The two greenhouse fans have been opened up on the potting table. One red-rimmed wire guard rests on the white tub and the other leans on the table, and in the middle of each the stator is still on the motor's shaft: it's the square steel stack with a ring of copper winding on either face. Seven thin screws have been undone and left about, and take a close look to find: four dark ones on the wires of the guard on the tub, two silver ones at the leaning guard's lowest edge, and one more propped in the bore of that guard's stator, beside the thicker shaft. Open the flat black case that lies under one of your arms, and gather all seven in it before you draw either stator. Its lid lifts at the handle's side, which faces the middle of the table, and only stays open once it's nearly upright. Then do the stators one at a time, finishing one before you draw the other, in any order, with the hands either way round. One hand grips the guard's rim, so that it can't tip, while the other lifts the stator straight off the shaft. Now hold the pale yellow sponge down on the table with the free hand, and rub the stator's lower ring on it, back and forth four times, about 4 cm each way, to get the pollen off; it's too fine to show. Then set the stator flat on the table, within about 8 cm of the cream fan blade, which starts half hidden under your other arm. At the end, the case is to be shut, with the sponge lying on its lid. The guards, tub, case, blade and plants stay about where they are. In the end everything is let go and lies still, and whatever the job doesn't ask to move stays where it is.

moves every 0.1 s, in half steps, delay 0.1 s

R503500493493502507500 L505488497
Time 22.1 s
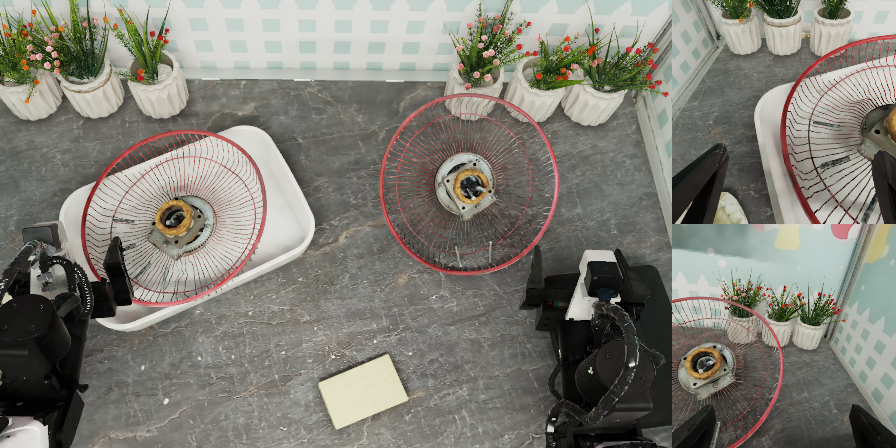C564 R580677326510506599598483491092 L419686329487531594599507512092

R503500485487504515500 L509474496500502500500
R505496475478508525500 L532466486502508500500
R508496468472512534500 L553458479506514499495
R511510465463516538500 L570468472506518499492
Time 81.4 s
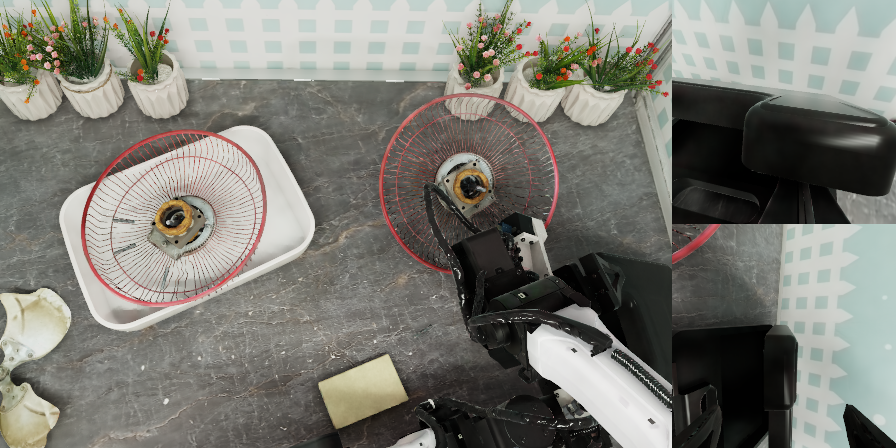C564 R585682316578547542548413509084 L596694283596505528528502404000

hold
hold
R507506505500500502495
R512512510500500502495
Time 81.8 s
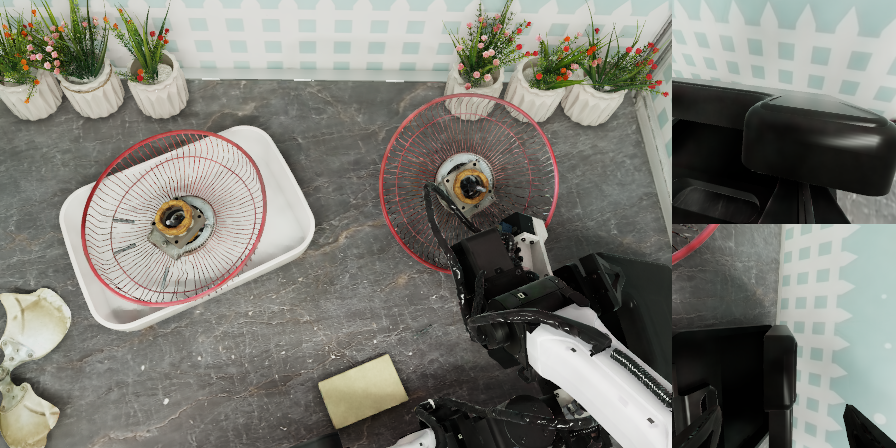C564 R585682316578547542548413508083 L596694283596505528528502404000

R522518516498500500491
R528522519498500500493
R535524522498500502489
R533522524498498502492
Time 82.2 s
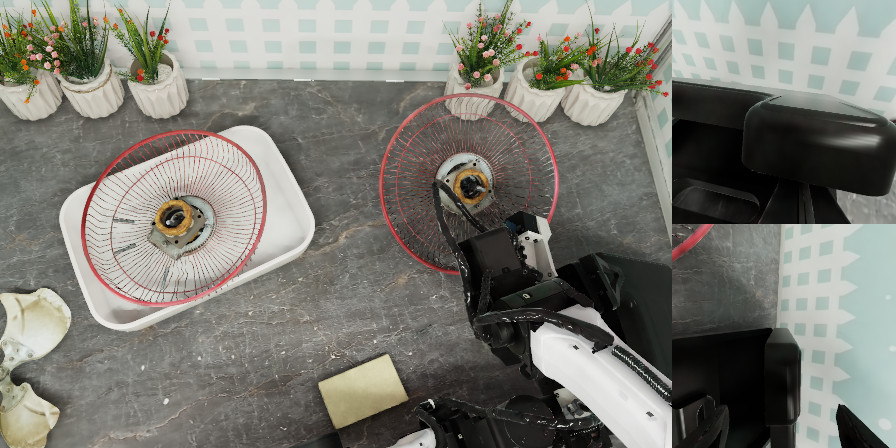C564 R587685317578546541548413507072 L596694283596505528528502404000

R527520525498496502490
R521518524499496504494
R512514518499496504500
R505510513499496504500
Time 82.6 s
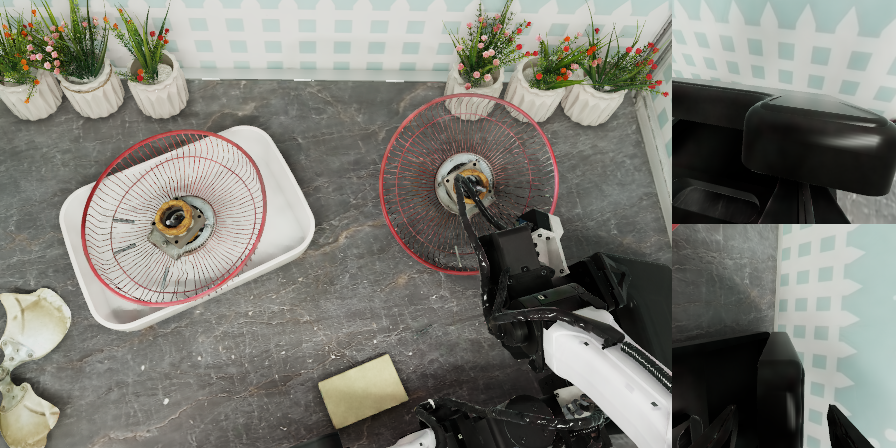C564 R592687319579546541547412507061 L596694283596505528528502404000

R502508510499496504460
R501508506497496505460
R503508505497496505476
R503506504497498505491
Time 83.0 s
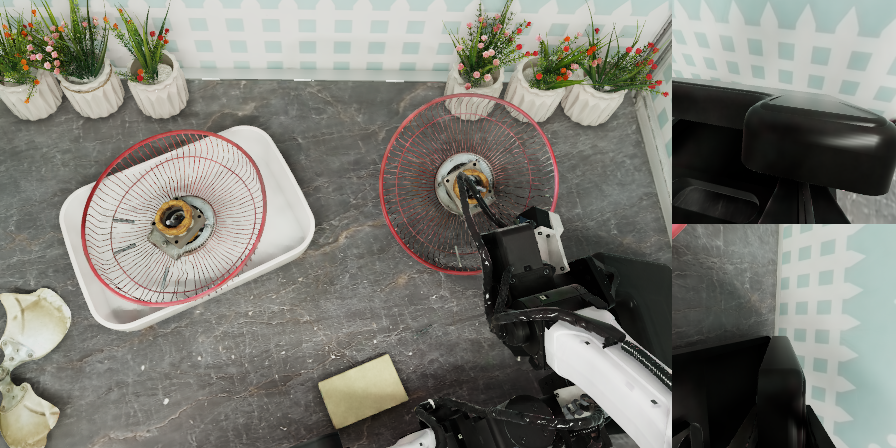C564 R592687321579546542547412507028 L596694283596505528528502404000

R503506504497498505491
R502504502496498503491
R506494501496498513490
R510484500496498521490
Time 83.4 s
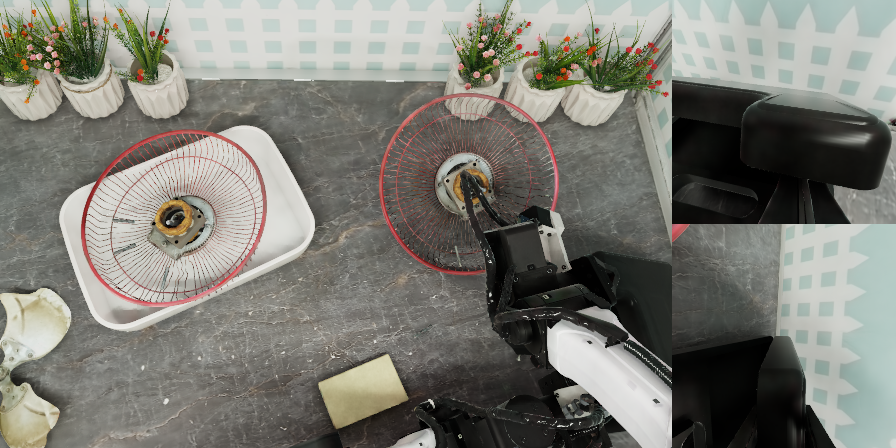C564 R593688321578547542548413508028 L596694283596506528528502404000

R518470500495496536490 L485496497
R521462502491494549490 L470494492
R523462502490494555490 L448488486
R519464502491492559490 L438472484
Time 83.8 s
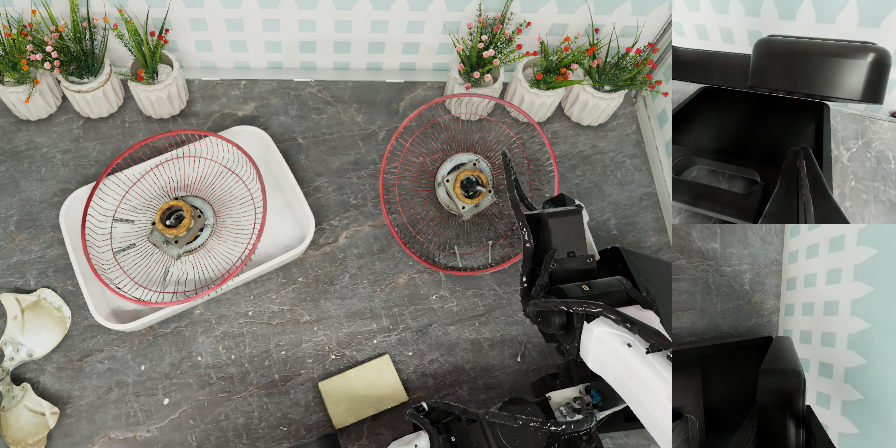C564 R598684322570559541561421509028 L593697282596508528528501404000

R515470503491490559490 L429460483501500494500
R513472504490488561490 L429454483502500491500
R515476505490488561490 L428458488501498494500
R517478505490488563490 L427466494500496498500
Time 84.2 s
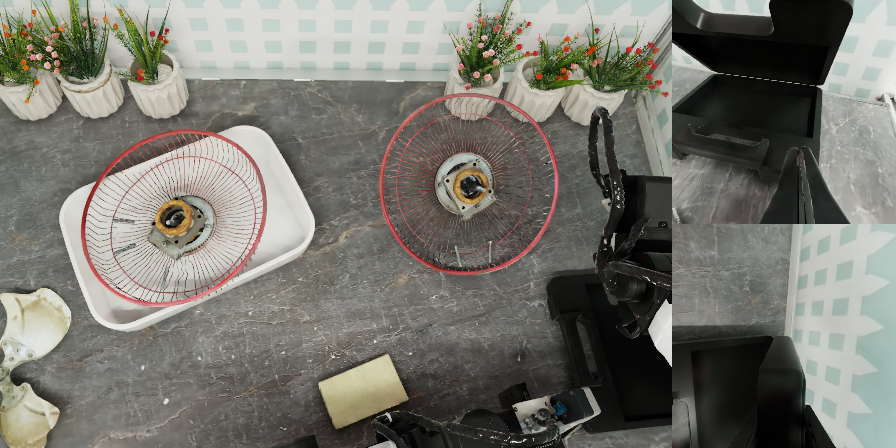C564 R606677323552576538580440511028 L581694278596509528528501404000

R518486507490488563490 L425472503498492502514
R520488508490488563490 L423476511495488505506
R522494508490488563490 L422480519493484507500
R522498508490488563490 L421484526492482510500
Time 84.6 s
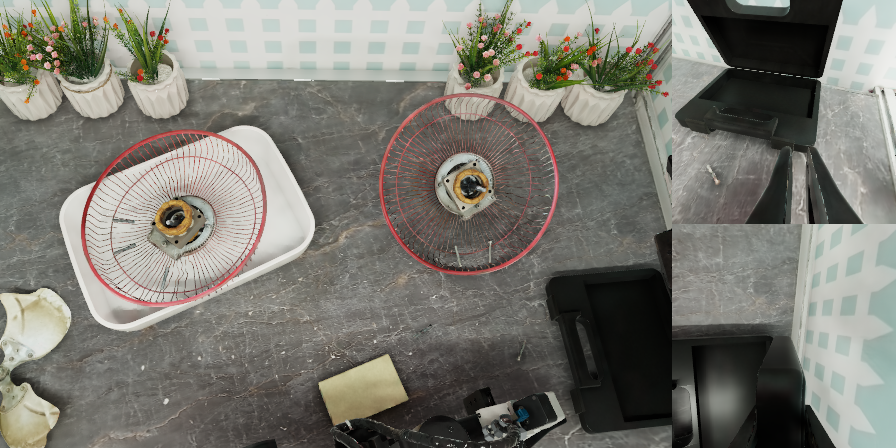C564 R615673324529589536593465512028 L569689277595512529529501404006

R509502506490488555490 L426492529491480514500
R497506505493488546490 L434504529489480516500
R488508502495490536490 L446514525489482518500
R478508502495490527490 L463524520491486516500
